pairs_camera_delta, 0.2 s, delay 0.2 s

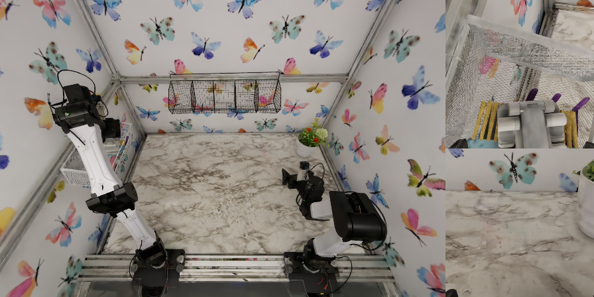R 345 109 916, -11 -58 81, 99 -7 8, 93. L -447 -61 705, -34 11 94, 93 -8 35, 80. Camera 881, -2 -65 -76

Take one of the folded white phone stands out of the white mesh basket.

R: position x=+0 y=+0 z=+0 | L: position x=+2 y=+1 z=+6 rotation rx=-1.7 ry=+1.1 rz=+1.1 grip=+1
